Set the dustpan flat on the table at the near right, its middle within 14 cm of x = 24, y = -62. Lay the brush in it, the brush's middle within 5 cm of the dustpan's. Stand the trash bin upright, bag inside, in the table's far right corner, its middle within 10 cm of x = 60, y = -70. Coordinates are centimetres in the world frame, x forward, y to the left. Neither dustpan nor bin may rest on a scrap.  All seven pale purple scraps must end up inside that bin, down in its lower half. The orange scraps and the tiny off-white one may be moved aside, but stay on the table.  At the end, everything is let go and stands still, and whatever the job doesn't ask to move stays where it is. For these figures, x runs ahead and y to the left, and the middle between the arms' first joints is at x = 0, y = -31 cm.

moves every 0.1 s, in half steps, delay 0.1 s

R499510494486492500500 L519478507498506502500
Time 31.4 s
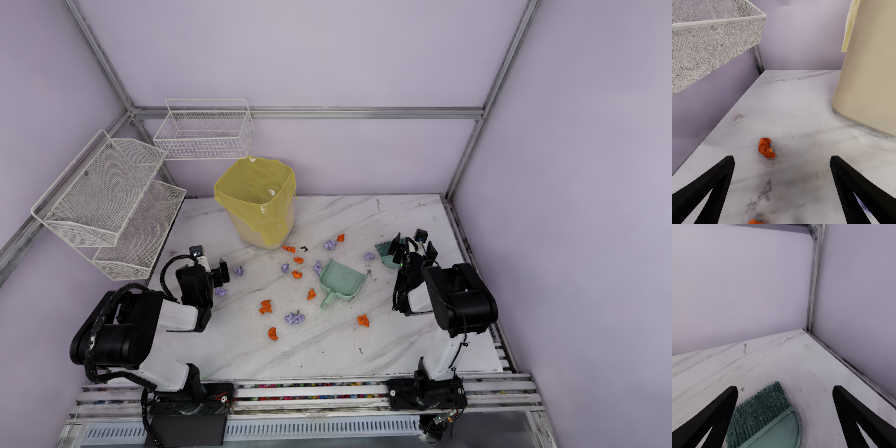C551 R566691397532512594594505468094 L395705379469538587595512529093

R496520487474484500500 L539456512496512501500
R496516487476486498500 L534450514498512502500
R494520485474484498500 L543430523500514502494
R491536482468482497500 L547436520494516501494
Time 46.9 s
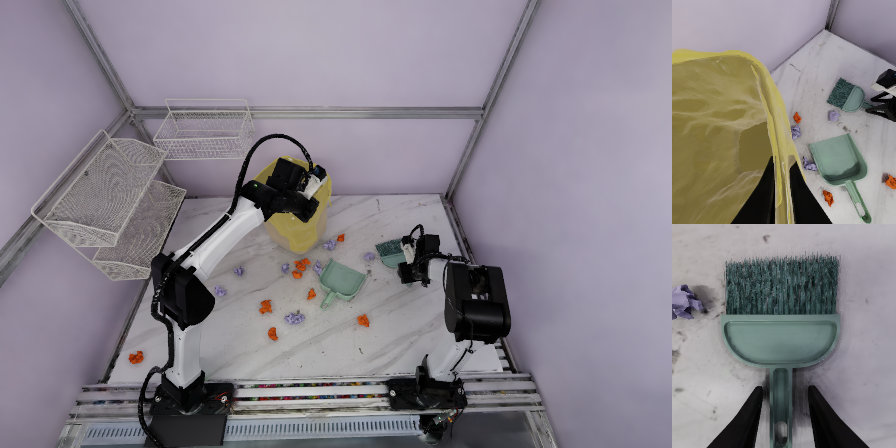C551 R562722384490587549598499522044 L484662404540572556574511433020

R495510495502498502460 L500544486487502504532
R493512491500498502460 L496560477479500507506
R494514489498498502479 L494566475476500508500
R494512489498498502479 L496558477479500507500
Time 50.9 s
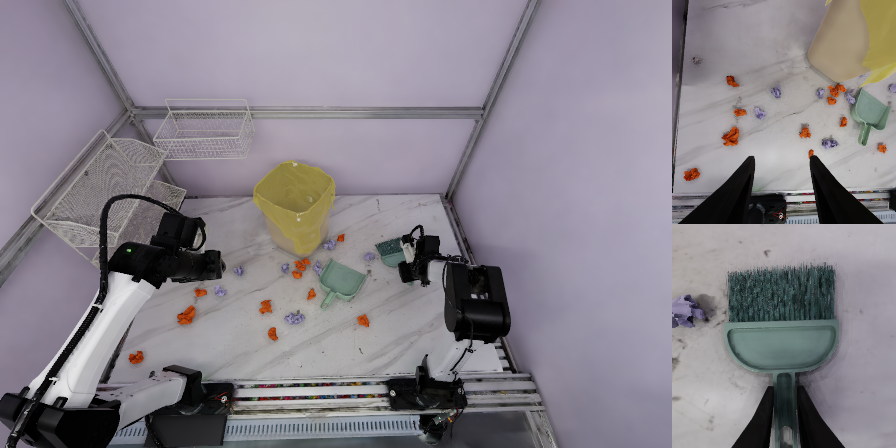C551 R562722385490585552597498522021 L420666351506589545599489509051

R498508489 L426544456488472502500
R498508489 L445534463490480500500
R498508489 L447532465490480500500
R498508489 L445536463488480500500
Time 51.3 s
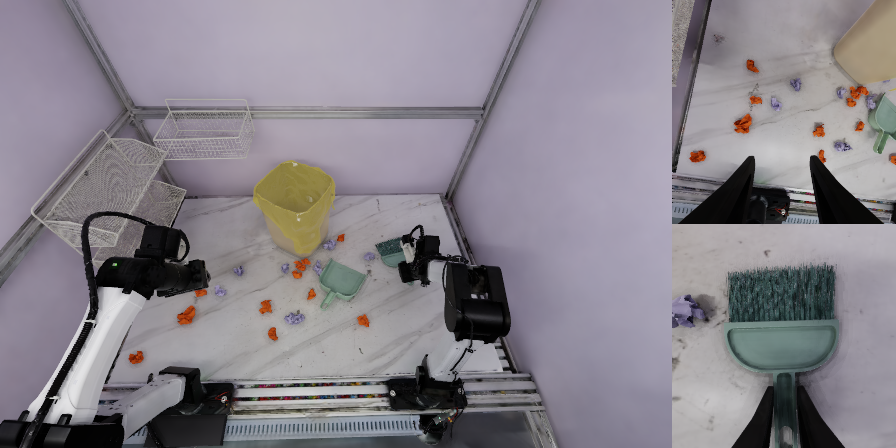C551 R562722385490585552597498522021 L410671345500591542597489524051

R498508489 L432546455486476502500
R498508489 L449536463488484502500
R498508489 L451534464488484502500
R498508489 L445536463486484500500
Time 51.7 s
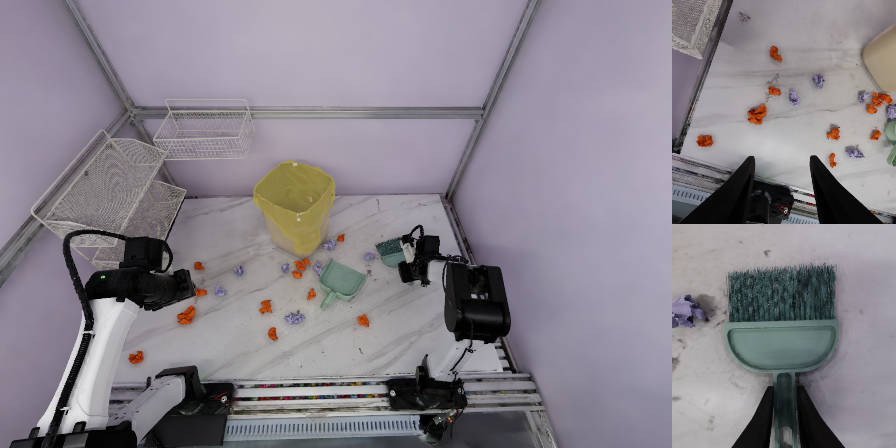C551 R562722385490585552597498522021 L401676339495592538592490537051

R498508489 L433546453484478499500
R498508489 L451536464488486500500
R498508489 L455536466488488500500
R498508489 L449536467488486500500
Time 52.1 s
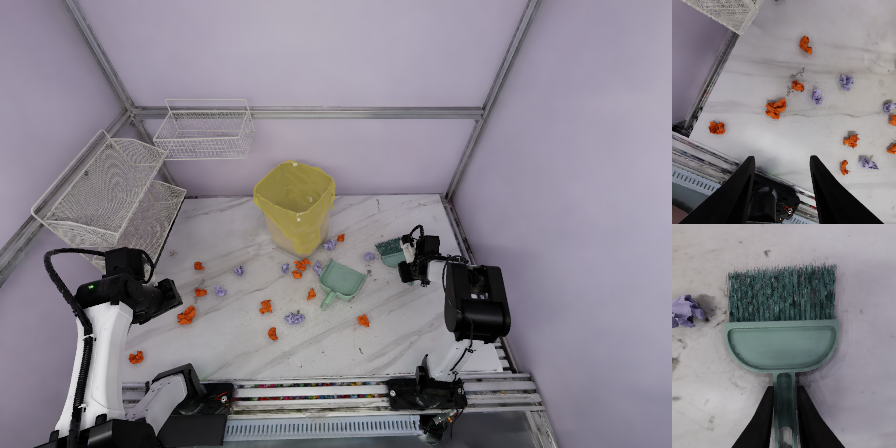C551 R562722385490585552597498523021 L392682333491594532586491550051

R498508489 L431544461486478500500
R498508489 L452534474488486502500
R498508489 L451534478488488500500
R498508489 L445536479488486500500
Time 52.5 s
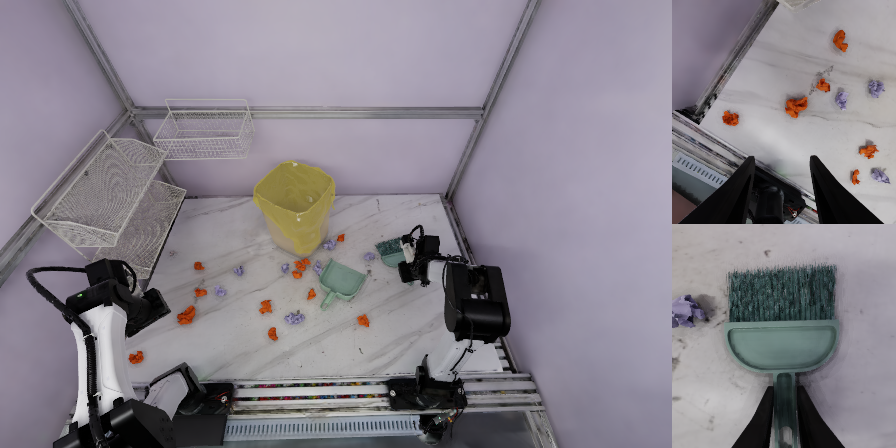C551 R562722385490585552597498523021 L384687328488596526579493561051

R498510489 L433542473486480500500
R498508489 L445538477488486500500
R498508489 L454530483489492502500
R498510489 L458526483491492503500
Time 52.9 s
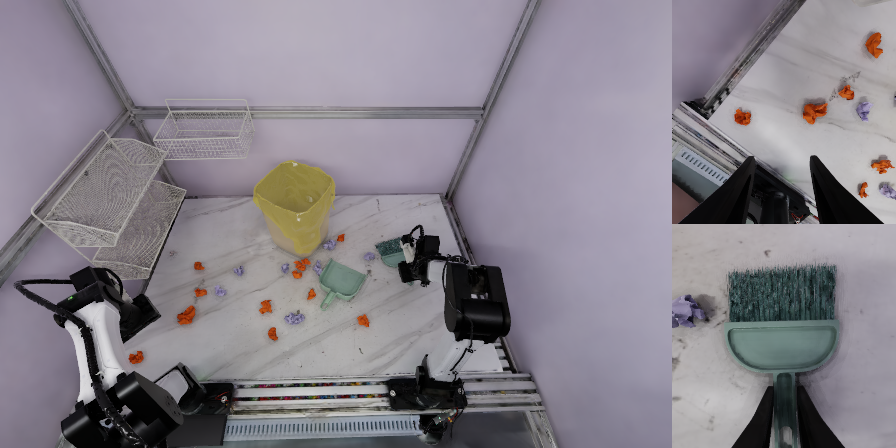C551 R562722385490585552597498523021 L375692324487597520571495570051

R498508489 L462524484489492502500
R498508489 L466524482490494500500
R498508489 L472520485490496500500
R498508489 L474520484490496500500
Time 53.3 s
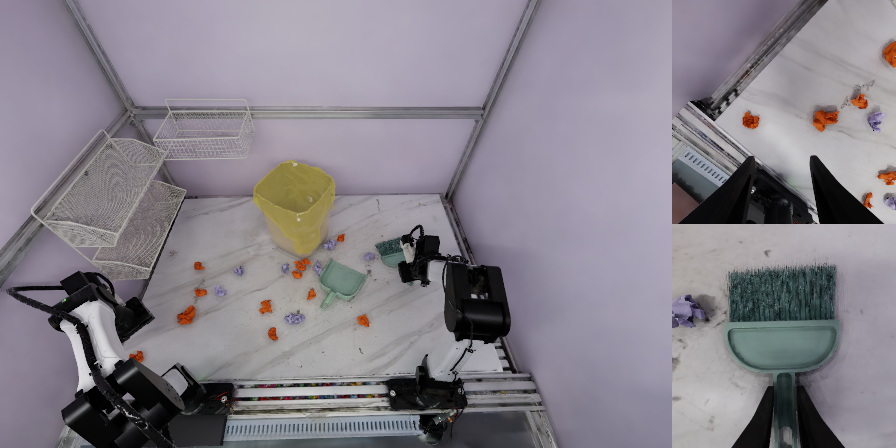C551 R562722385490585552597498523021 L371694323486597518567496574051

R498508489 L478518484490496500500
R498508489 L478520484490496500500
R498508489 L479520482490496500500
R498508489 L484518485490498500500
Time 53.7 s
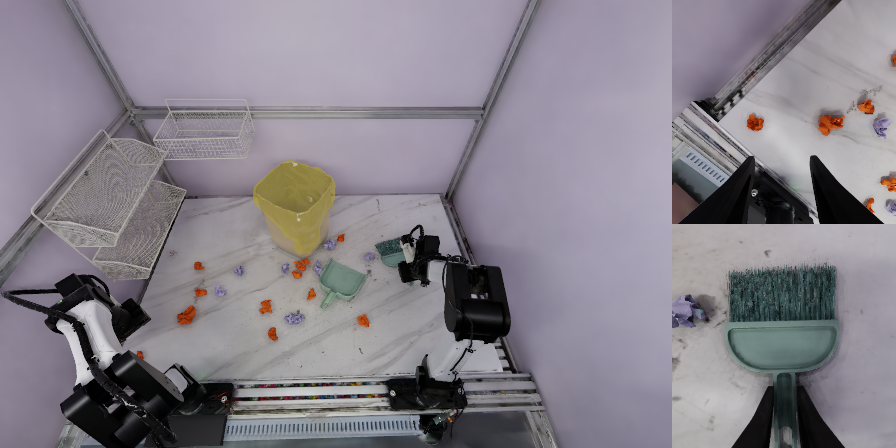C551 R562722385490585552597498523021 L368695322486597517565496576051

R498508489 L488514488492500501500
R498508489 L492512489492500499500
R498508489 L494512489492500499500
R498508489 L494512489492500499500
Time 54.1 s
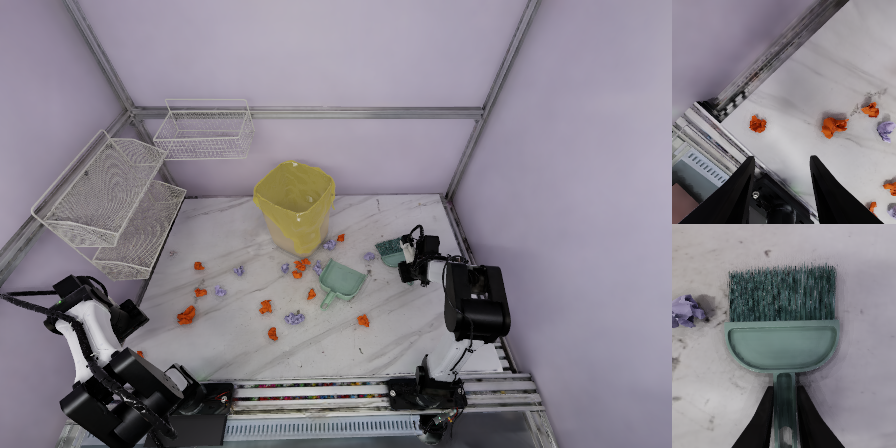C551 R562722385490585552597498523021 L367696322485597517565497576051

R498508489 L494512489492500499500
R498508489494500501490 L496510489492500499500
R498508489 L497506491
R498508489 L499502496
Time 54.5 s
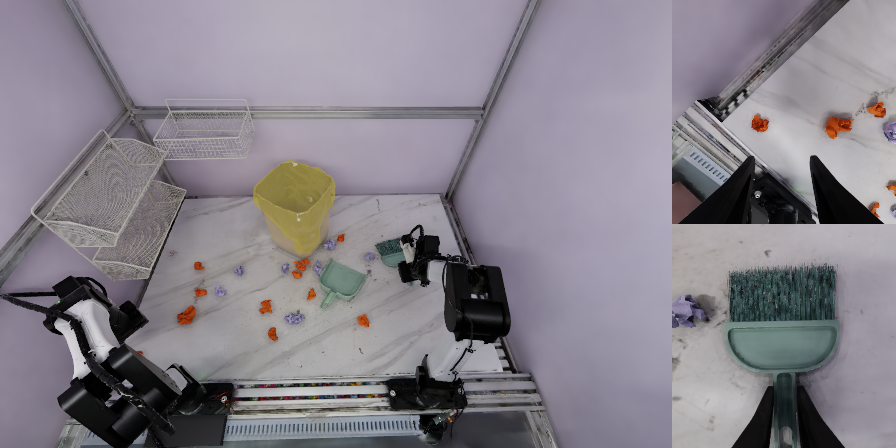C551 R562722385490585552597498523021 L367697321486598514565499576051

R498508489
R498508489
R498508489
R498510489494500501490
R498508489
R492482489493504503505
R484456487491510503500
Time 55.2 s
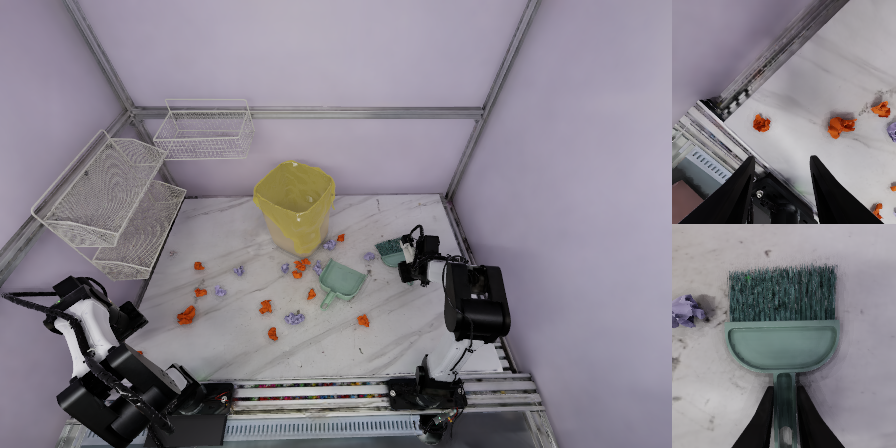C551 R562722385490585552597498522021 L366697320485598513565499576051

R472416483489516502500
R468376487491524503500
R462348498498532502500
R458332507506538501500
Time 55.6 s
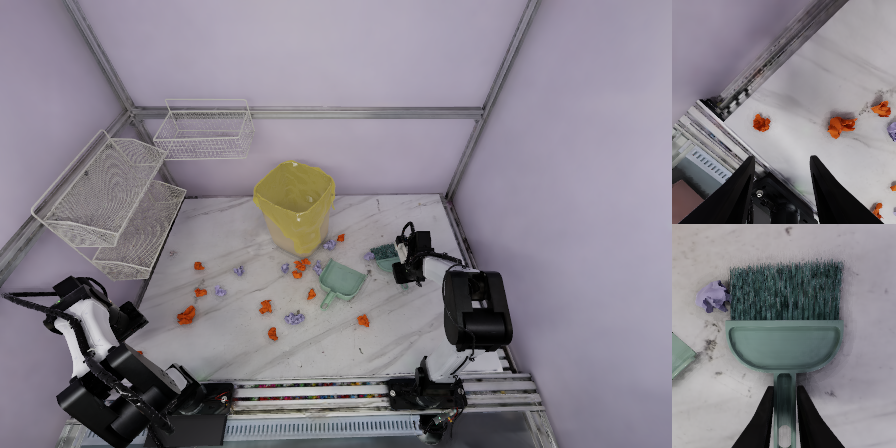C551 R554714378491592539598502518021 L367697320486598513565499576051

R439348500506544501500
R427370486502548500500
R428402482500550500500
R435422486504550501500
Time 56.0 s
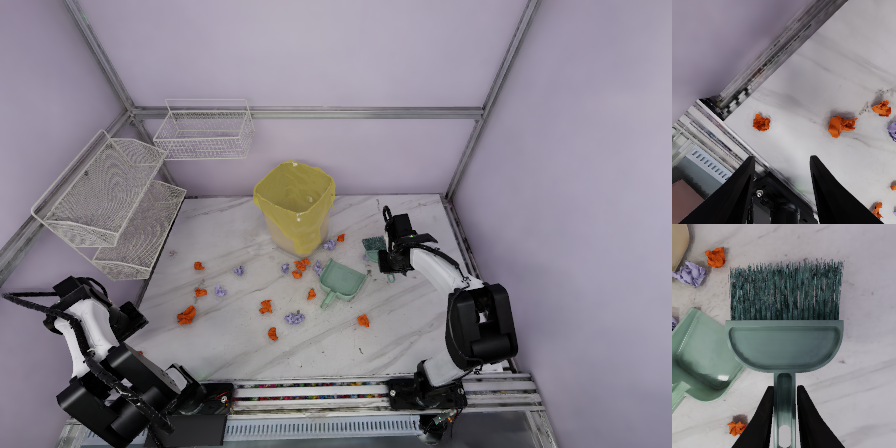C551 R538699374497594534600502505021 L367697320486598513565499576051

R446436493506550503500
R444454497506548503500
R439466502508546503500
R433470503510544504500
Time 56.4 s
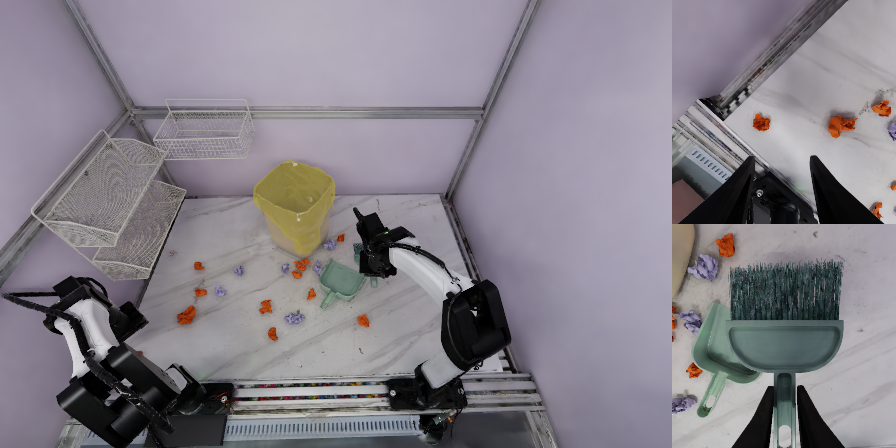C551 R527697367504596526599499489021 L367697320486598513565499576051

R430478507512544504500
R429482511513544506500
R429486511513542506500
R431492511513540508500
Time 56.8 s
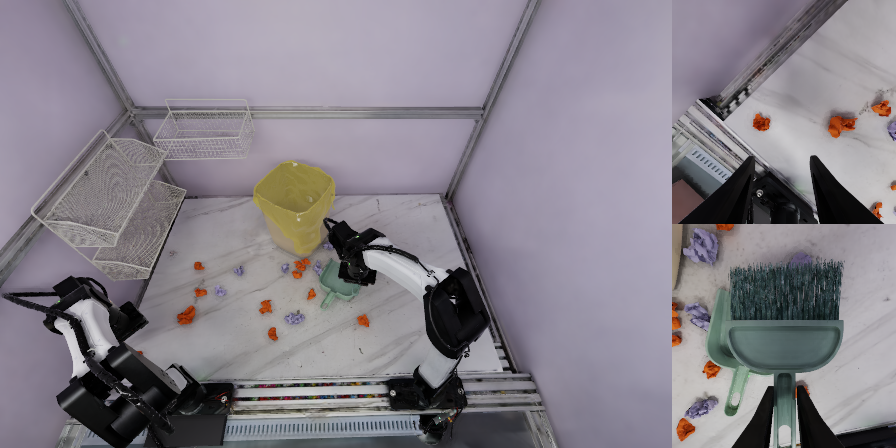C551 R515700361510597520597495475021 L367697320486598513565499576051

R437494514513538508500
R446492520515534508500
R454488523515530508500
R465480529517522509500
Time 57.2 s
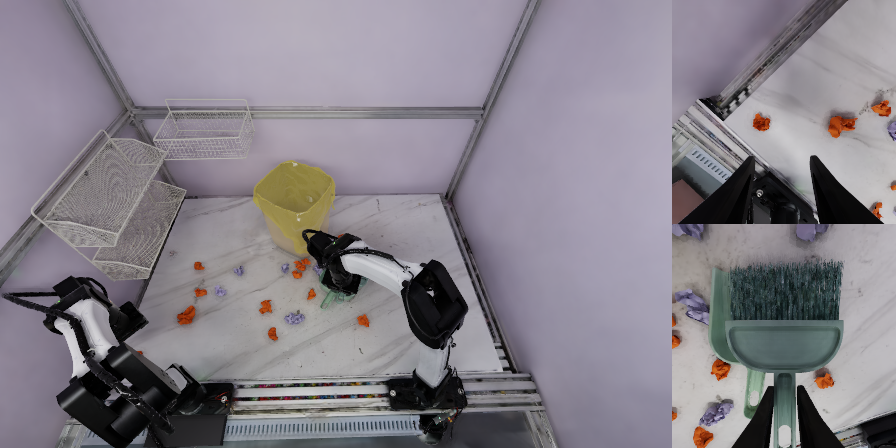C551 R507706357514598515593493463021 L367697320486598513565499576051

R469478531517518509500
R473478532517516509500
R471478532517514509500
R471478532517512509500
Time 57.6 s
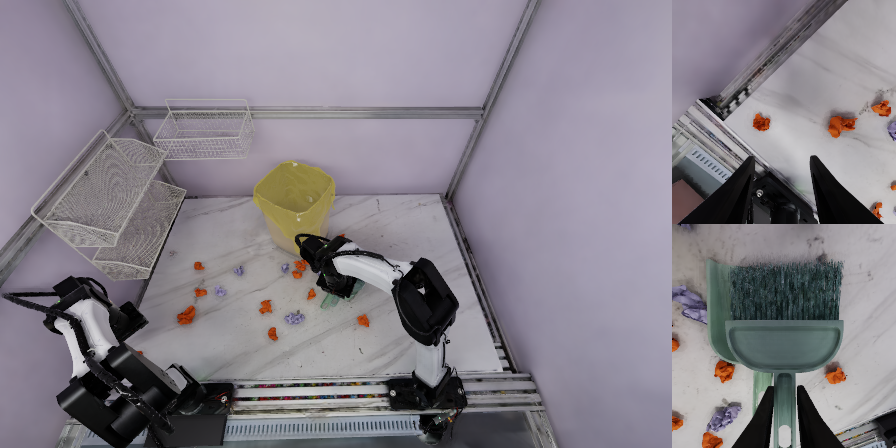C551 R504708356515598514590492458021 L367697320486598513565499576051

R471478532517512509500
R472478534517512509500
R473478532517510509500
R474476534517510509500
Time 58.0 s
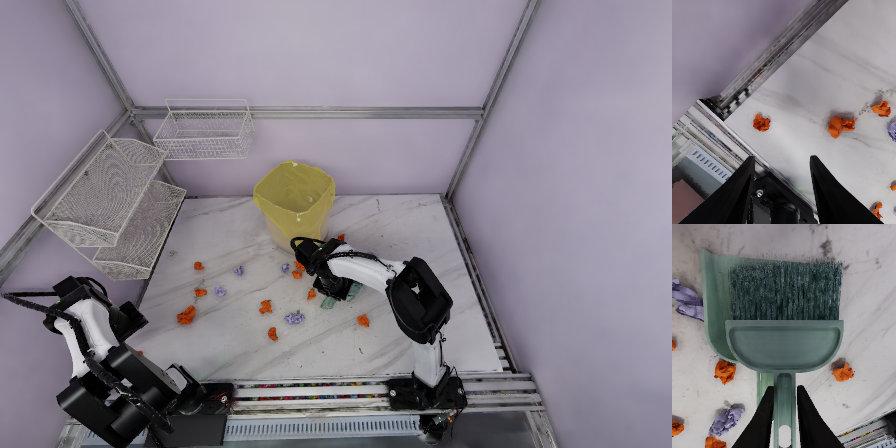C551 R502710355516598513589491455021 L367697320486598513565499576051

R478472535517508509500
R480472535517506511500
R482470536515504510500
R482470536515504510500
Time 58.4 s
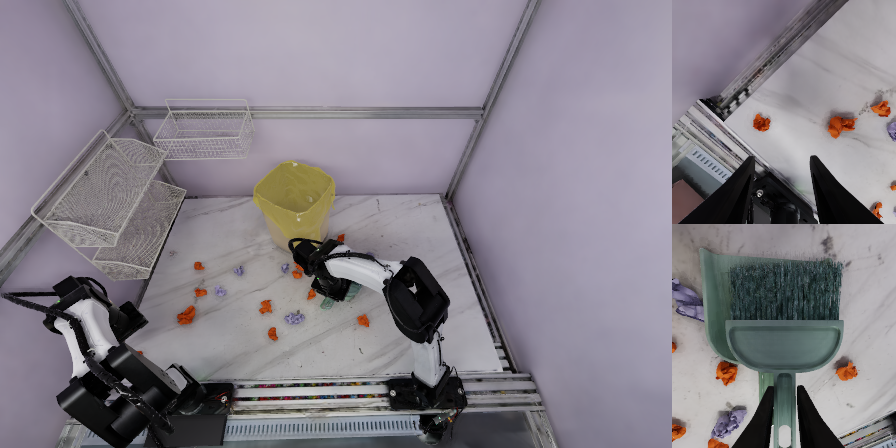C551 R501710355516598513588491454021 L367697320486598513565499576051

R482470534515504510500
R482470534515504510500
R487474532515504508500
R490480525513504506500
R495484517510502504500
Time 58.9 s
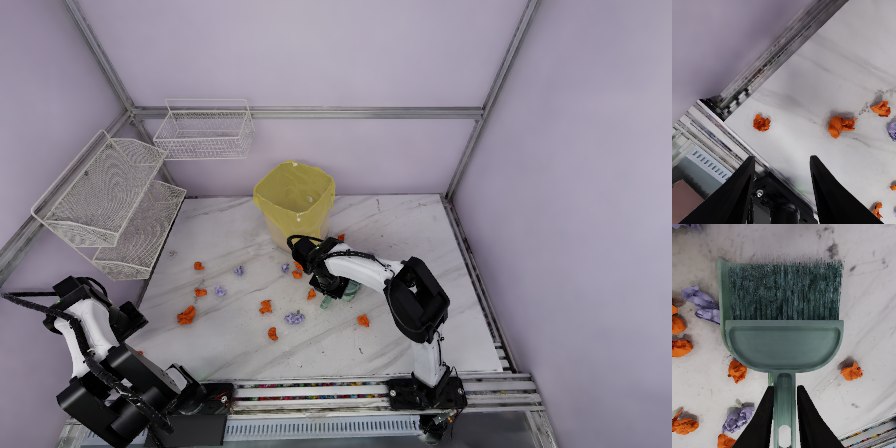C551 R499708357514598516588495453021 L367697320486598513565499576051

R498486514508502503500
R498488510
R501490506
R502492502
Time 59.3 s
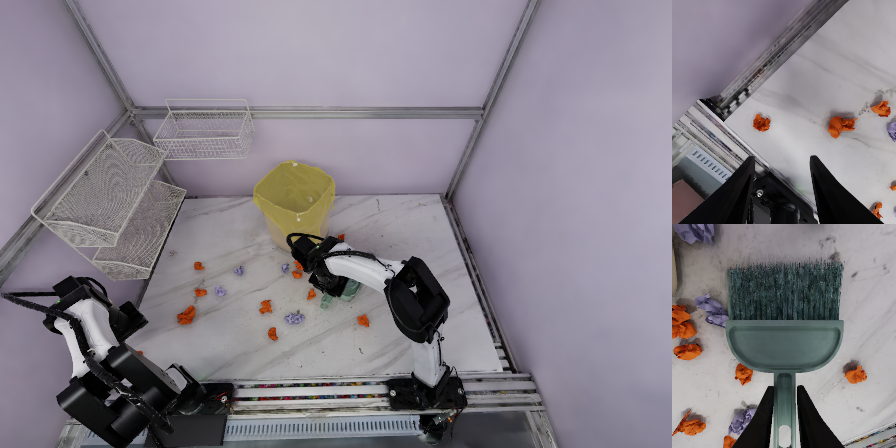C551 R499707359513597519588497452021 L367697320486598513565499576051

R500492500
R500494500
hold
hold
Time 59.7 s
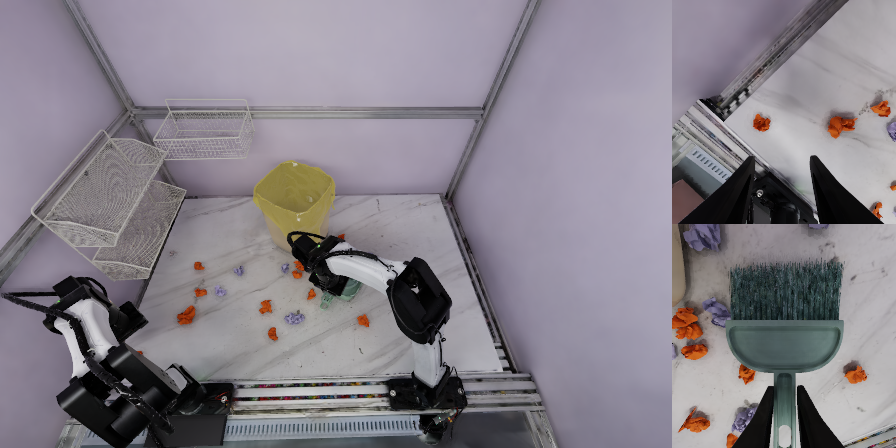C551 R499706359512597520588499452021 L367697320486598513565499576051

hold
R502514498498500500490
R502526498
R505538497
R507548495
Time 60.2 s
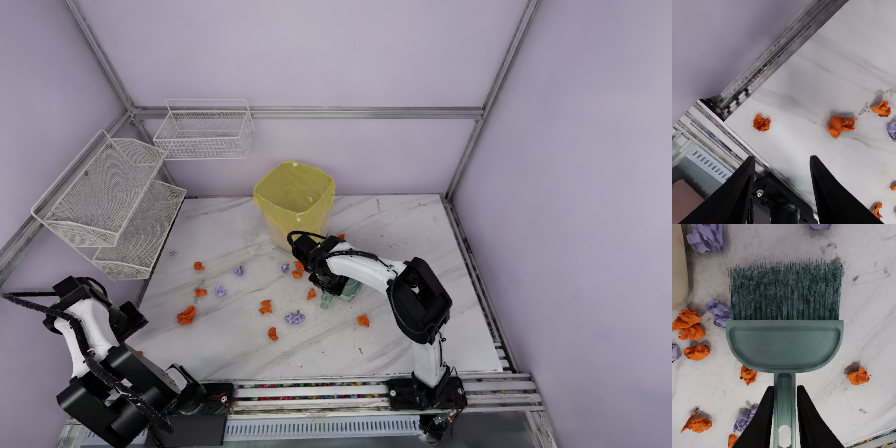C551 R499707360511597520588500452021 L367697320486598513565499576051

R507544495
R503538496
R503532496498500498528
R503528494497500495528
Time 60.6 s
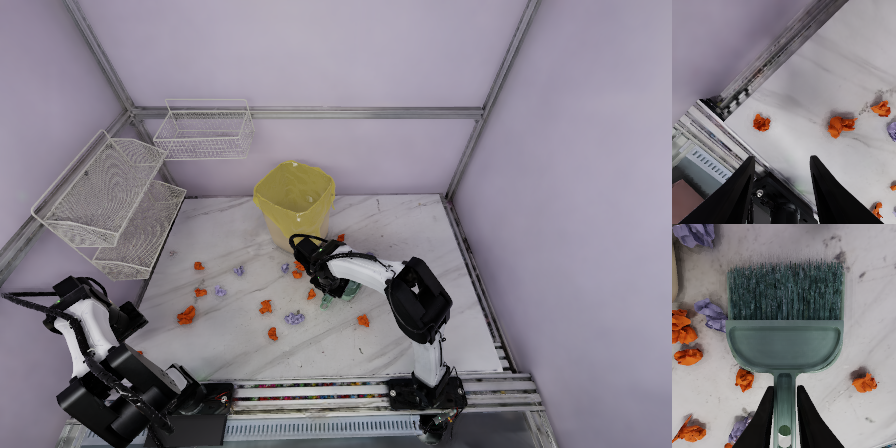C551 R499710360511597521588501452030 L367697320486598513565499576051

R505526493495500495518
R506526491495498495500
R506526491495498495500
R506526491495498495500
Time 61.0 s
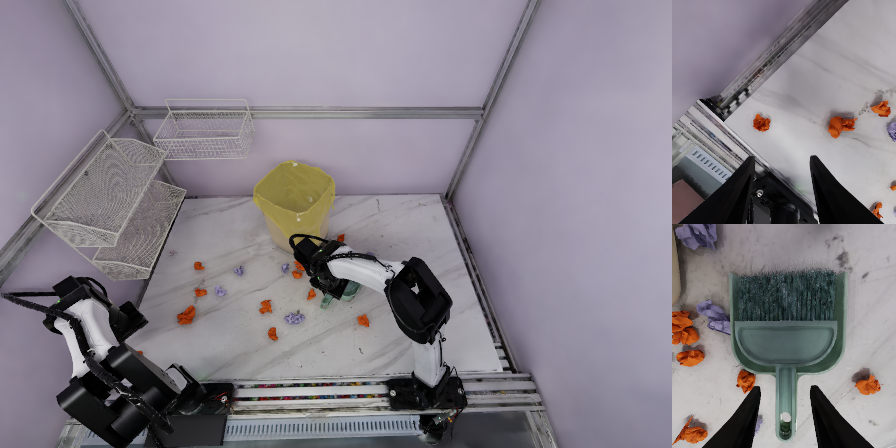C551 R499710360510597522587502452048 L367697320486598513565499576051

R503532482490498496506
R497536479488498498506
R496536477488500500500
R492530476487500504500
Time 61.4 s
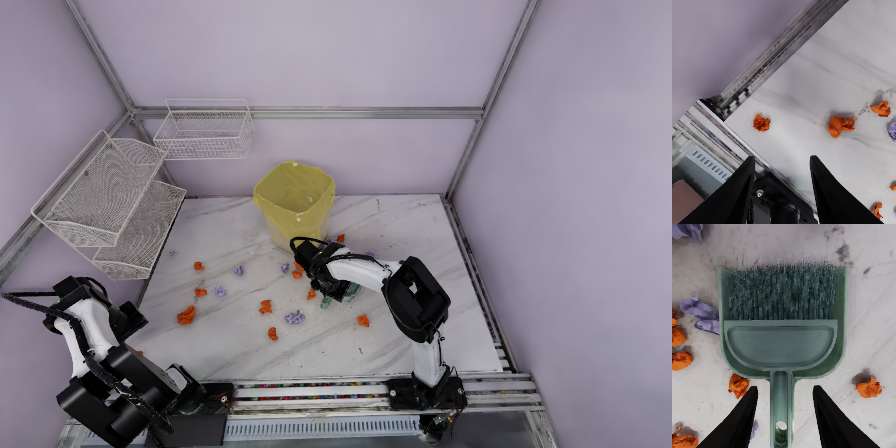C551 R500714359512597520587499452053 L367697320486598513565499576051

R489522478489500504500
R487522478491498505500
R485524477491498503500
R486526473491498503500
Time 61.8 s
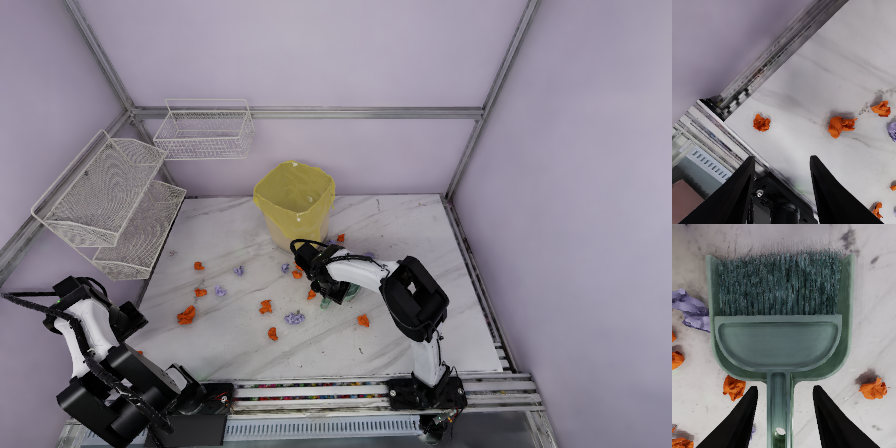C551 R499715358511598518587499451053 L367697320486598513565499576051

R486524475491500503500
R489520478493500503492
R491516482493500503492
R492514485494500501484
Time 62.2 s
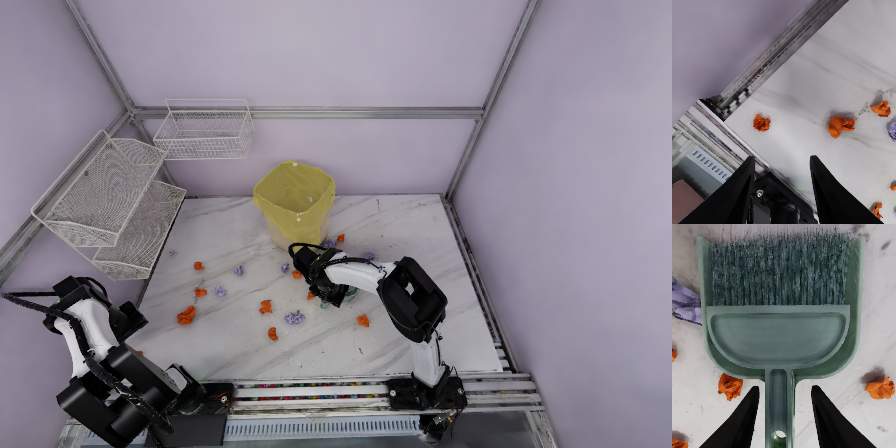C551 R498717356511598518587499451046 L367697320486598513565499576051

R492512487494500501484
R494510487494500501484
R494510487494498501484
R496510487494498501484
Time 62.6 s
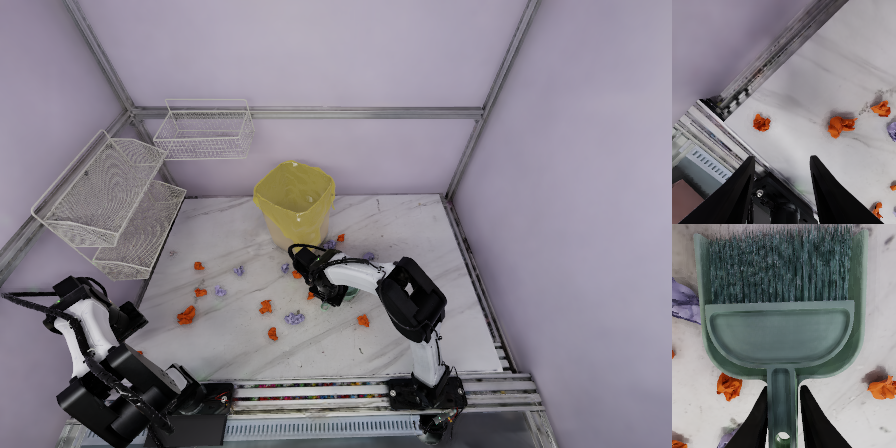C551 R498717356511598518587499451025 L367697320486598513565499576051

R496508489494498501485
R498508489494498501492
R498508489494498501492
R497508491494498501492
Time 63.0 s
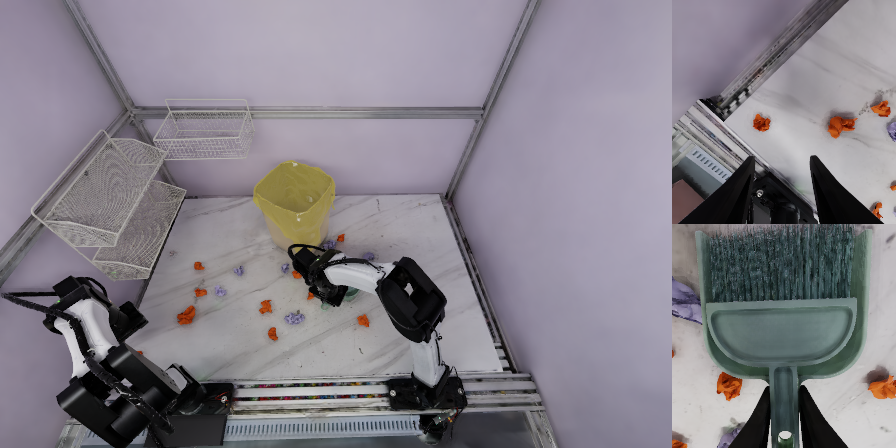C551 R498717356511598518587499451025 L367697320486598513565499576051

R497508491
R497506491
R499506492
R499506492
R499506492
R499506492
R499506492
R499506494
R499506494
R499506492
R499506492
R499506492
R508480489
R519454485496500501490
R543420474
R564386466498500502490
R595370463
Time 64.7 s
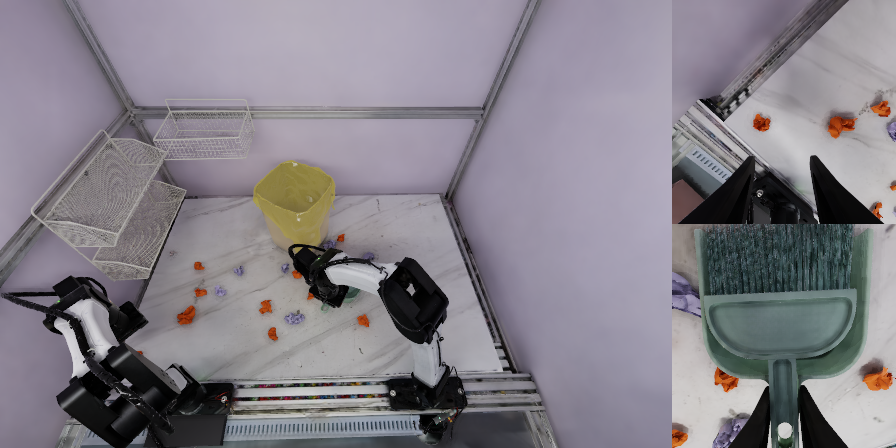C551 R500714351509599511588497452025 L367697320486598513565499576051

R614368470512502500490
R622402473513502496490
R618438474513502494490
R609462477511500492490
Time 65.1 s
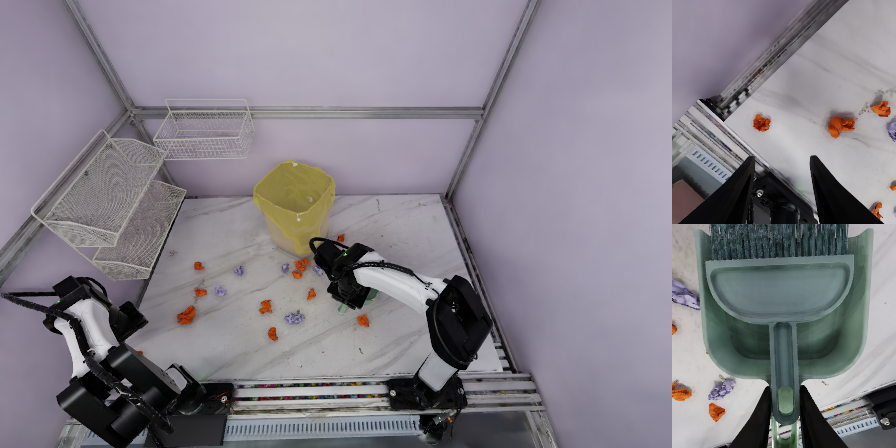C551 R515700344506599510587499451025 L367697320486598513565499576051

R600486482513500492490
R593496489515500494490
R589508490517500497490
R575520500521500497490
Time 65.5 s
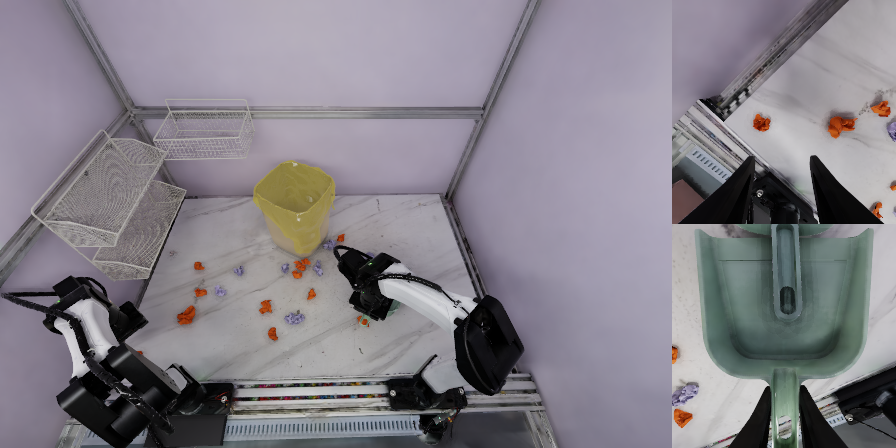C551 R529704336510599506586494450025 L367697320486598513565499576051

R564528508522498500490
R550528514522498500490
R536514526524498500490
R525508530524498500490
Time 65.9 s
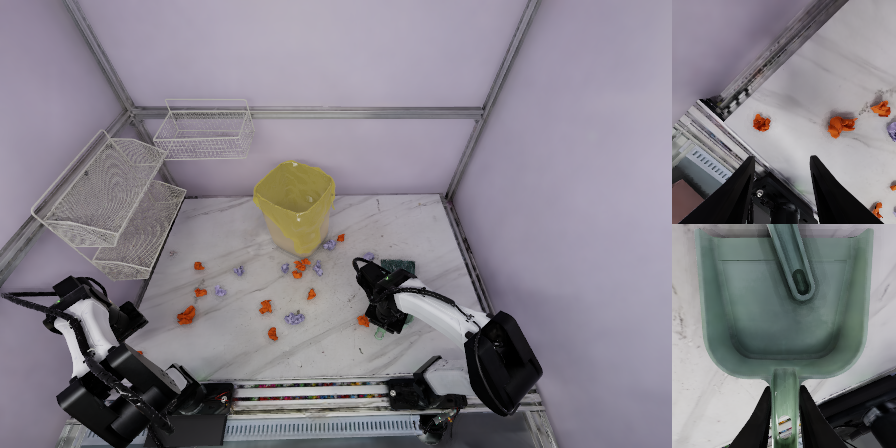C551 R538712331511599504586493450025 L367697320486598513565499576051

R521506532524498500490
R524508528522500500490
R527510523519500497490
R527508519515502494490
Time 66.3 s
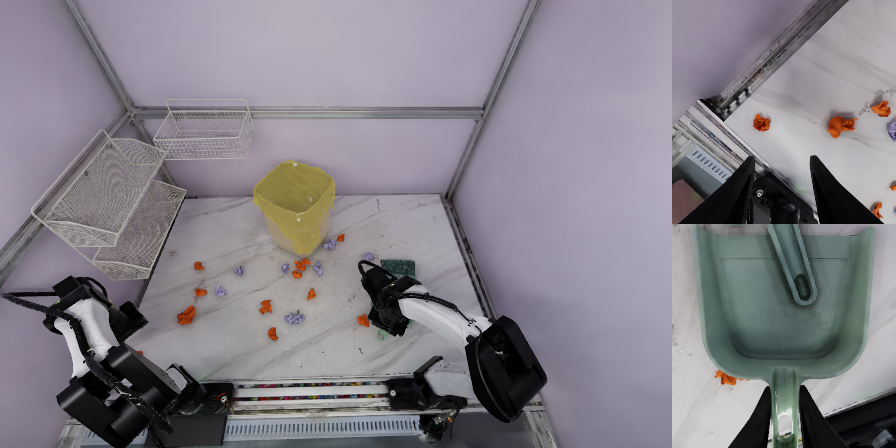C551 R539715333508599509587498451024 L367697320486598513565499576051

R524506516513502494490
R520506513513502494490
R520508513511502496490
R518506511509502495490
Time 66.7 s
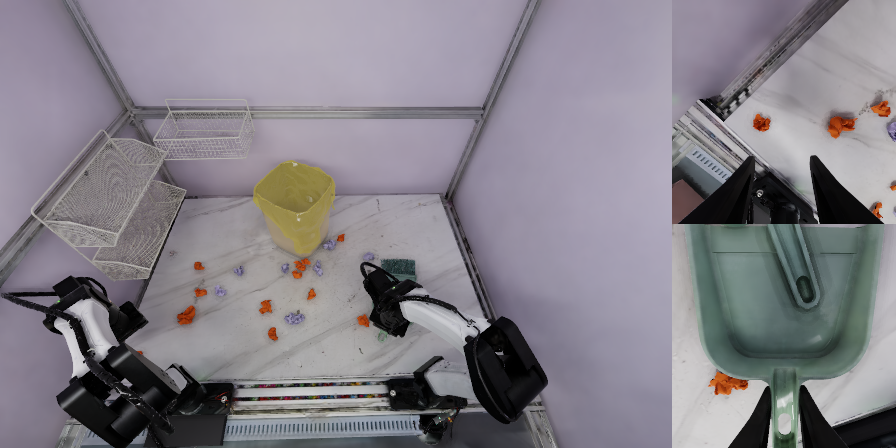C551 R540717333508599511587498451024 L367697320486598513565499576051

R518510511509502495490
R519514509509502495490
R519514509509502493490
R519514509509502493490
R521514509509504493490
R519514509509504495490
R519514509509504495490
R521514509507502493490
R519514509507502493490
R519512509509504495490
R519510509509504495490
R519512509509502495490
R519512509507502493490
R519512509507504493490
R519512509509504495490
R519510509509504495528
R519512509509504495528
R518504513509502493518
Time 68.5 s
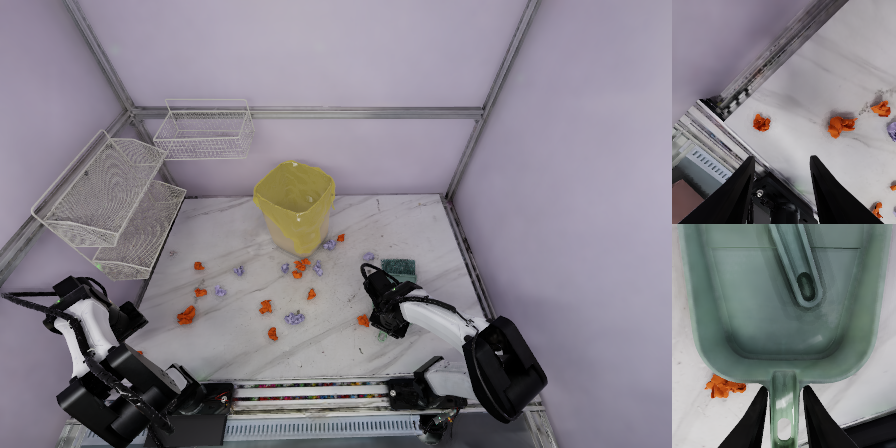C551 R541721331509599508587496451051 L367697320486598513565499576051

R507484530517502497500
R503482529516500499500
R505482521512500498500
R504460523509494497500
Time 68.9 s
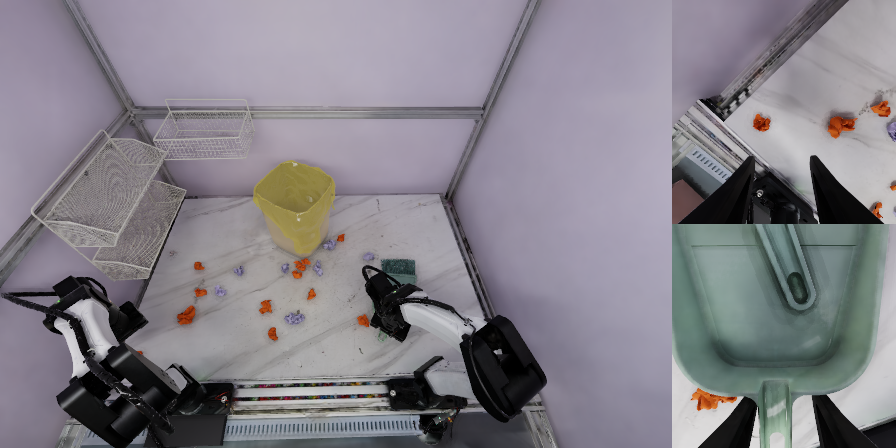C551 R542720334509599513586499450051 L367697320486598513565499576051

R504440527504488499500
R512412540502476500500
R521400546498468498500
R535424548492460497494
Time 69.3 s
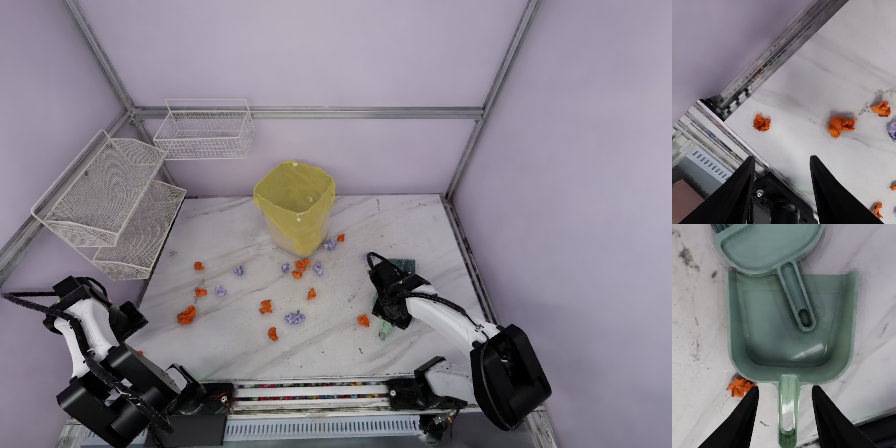C551 R543708343508597521589502455051 L367697320486598513565499576051

R537454546488452496494
R530488529485456495500
R522514526486456498500
R516522529489458502500
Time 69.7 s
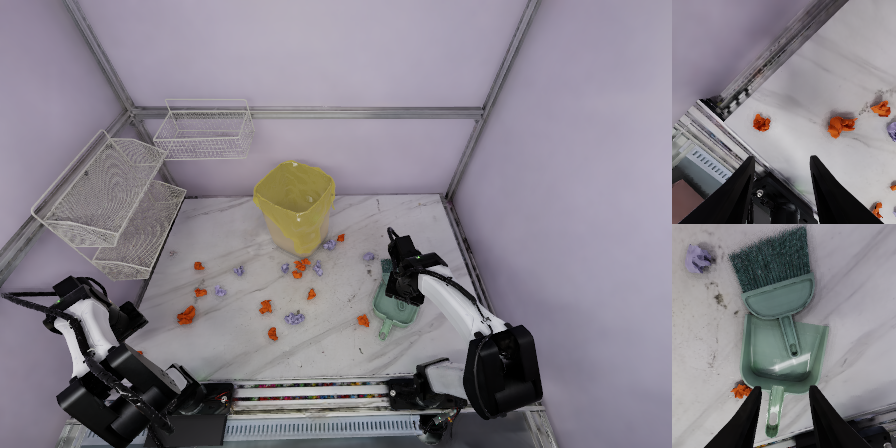C551 R551702351509598520595497470046 L367697320486598513565499576051

R513524534491464505500
R508520540497468506500
R497512532501474506500
R494512527503480509500
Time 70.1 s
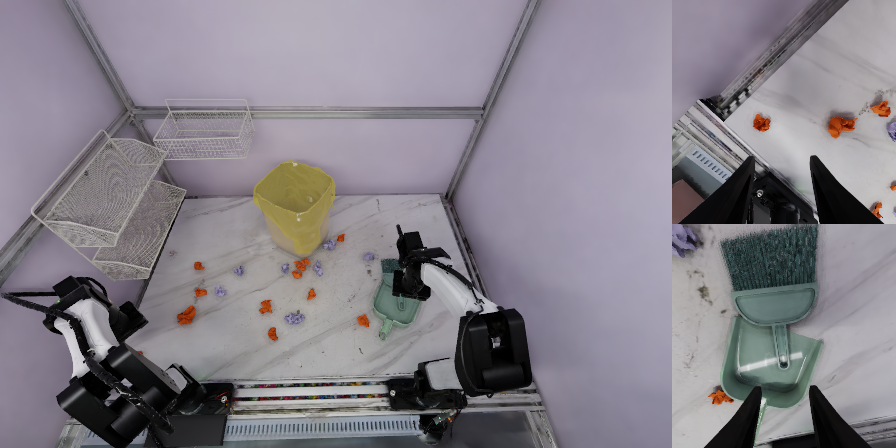C551 R555706355508598517598495483046 L367697320486598513565499576051

R494512523501484508500
R495516521499486508500
R493516519499488508500
R491514519501490508500
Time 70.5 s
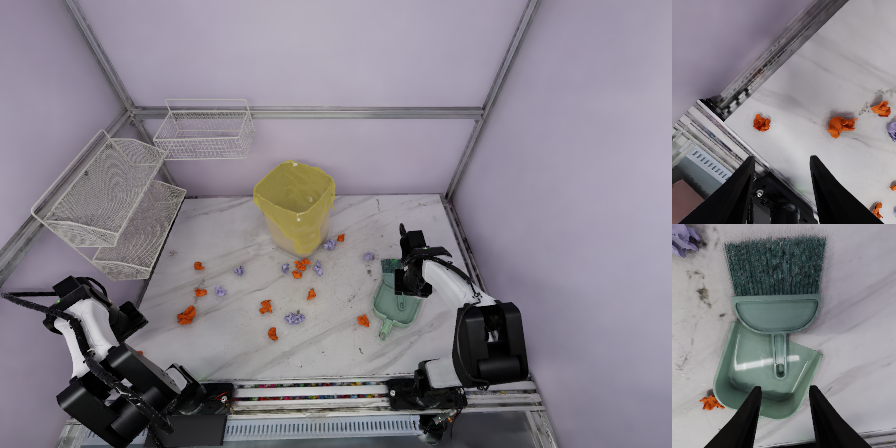C551 R556708357507598517599495489046 L367697320486598513565499576051

R493514519501490508500
R493516517501490508500
R492512513499492508500
R489510508499494508500
